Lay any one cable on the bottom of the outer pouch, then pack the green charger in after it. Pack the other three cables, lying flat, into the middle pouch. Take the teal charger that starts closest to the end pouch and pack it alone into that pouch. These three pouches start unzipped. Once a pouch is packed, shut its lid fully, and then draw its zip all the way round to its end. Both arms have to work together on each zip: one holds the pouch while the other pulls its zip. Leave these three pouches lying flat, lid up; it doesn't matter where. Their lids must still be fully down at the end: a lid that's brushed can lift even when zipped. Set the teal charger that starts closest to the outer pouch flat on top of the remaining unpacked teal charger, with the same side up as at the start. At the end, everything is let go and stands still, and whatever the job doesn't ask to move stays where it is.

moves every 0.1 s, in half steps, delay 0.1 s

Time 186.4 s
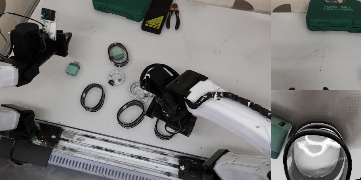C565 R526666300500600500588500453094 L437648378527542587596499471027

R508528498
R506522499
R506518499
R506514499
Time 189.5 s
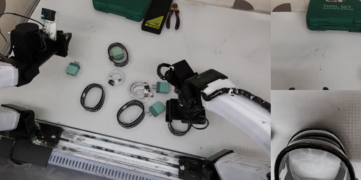C565 R539670304499600500600501501071 L437648378527542587596499471027

R540496508500432498500
R539496508502430498500
R538496506502430498500
R538496506502430498500
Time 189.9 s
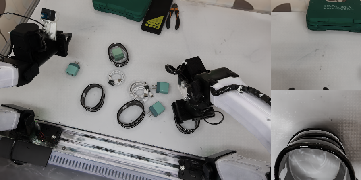C565 R544670306499600499597502525071 L437648378527542587596499471027

R526492505506448489500
R515488501510464480500
R504482499517478466500
R502478498522488459500
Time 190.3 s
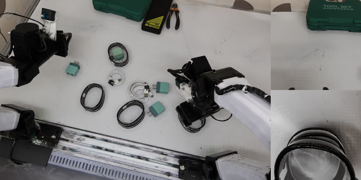C565 R547669307505600503588494548071 L437648378527542587596499471027

R504476497527496452500
R511476496528504449500
R514476497532508446500
R516476499534512446500
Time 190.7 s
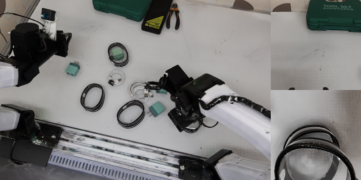C565 R544667306526595516580469551071 L437648378527542587596499471027

R516474501534512446500
R513470503536512446500
R513472503538512445500
R513472501538510445500
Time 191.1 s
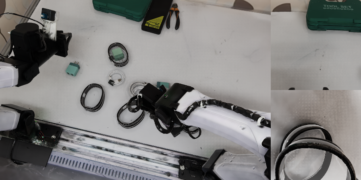C565 R543666305549582528569443545071 L437648378527542587596499471027

R511474502538508447500
R508474498536508447500
R505476497536506449500
R503478495534506450500
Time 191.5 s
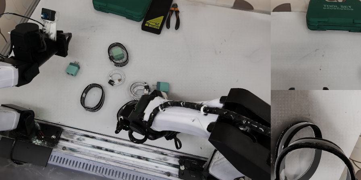C565 R543664304569560540551420533071 L437648378527542587596499471027

R505480497526506466500
R506482499519506482500
R506484499511504494500
R504484501505502495500
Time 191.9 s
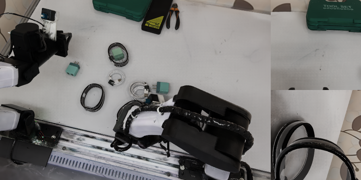C565 R543663304576547544541412523071 L437648378527542587596499471027

R504486501503500493500
R504486501501500494500
R502486502501498494500
R502486502499498494500
